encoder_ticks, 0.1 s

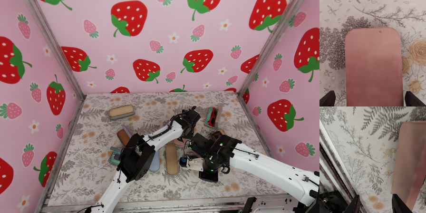R joints 47 82 62 -72 0 -29, 159 -142 112, -1 -1 -100, 96 -27 -1, 41. L joints -48 141 121 -47 -16 -29, 415 -79 39, 45 -9 -89, -25 -97 -3, 88. Camera -43 74 805, 65 -4 -76, -4 -100 2
2577,2979,2758,1234,2053,1717,41,1502,3650,3426,1514,1869,1714,88

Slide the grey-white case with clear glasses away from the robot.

2577,2979,2758,1234,2053,1717,41,1500,3670,3405,1565,1862,1691,88
